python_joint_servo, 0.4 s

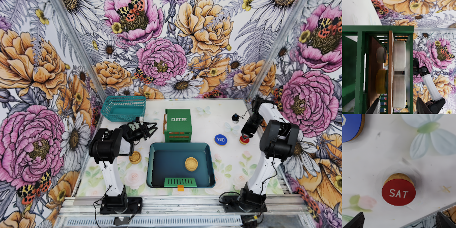R joints -17 118 96 -69 0 -68, 369 -415 89, -2 0 -100, 78 -63 -1, 82. L joints -1 116 36 80 61 -90, 392 148 140, 47 -88 0, 0 0 100, 42. Camera -133 47 886, 64 1 -77, -1 -100 -2
right.servo_j([-0.292, 2.059, 1.669, -1.203, 0.001, -1.193])
right.gripper.move(0.082)
left.servo_j([-0.016, 2.020, 0.632, 1.389, 1.062, -1.573])
left.gripper.move(0.042)

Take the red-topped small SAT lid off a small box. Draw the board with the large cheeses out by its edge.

right.servo_j([-0.315, 2.059, 1.547, -1.078, -0.002, -1.209])
left.servo_j([-0.082, 2.088, 0.669, 1.416, 0.993, -1.566])
